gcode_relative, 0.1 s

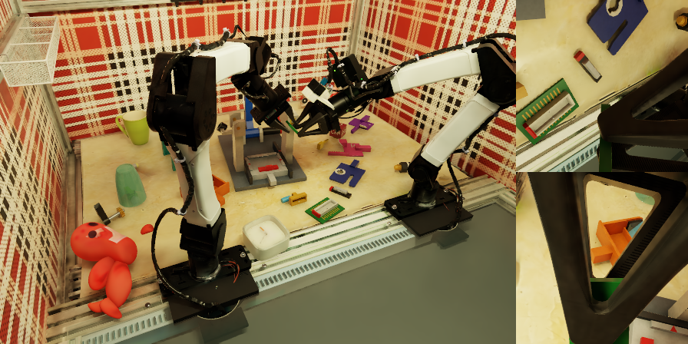R 195 -22 200, 4 91 -42, 98 4 18, 23. L 190 12 222, -10 -63 -77, -9 -76 64, 22. Camera -517 394 640, 75 -32 -58, -39 -92 0

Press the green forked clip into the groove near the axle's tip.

T1 G91 G1 X0.0 Y0.0 Z0.0 A0.0 B0.0 C0.0 S0.0
T2 G91 G1 X0.0 Y0.0 Z0.0 A0.0 B0.0 C0.0 S21.7
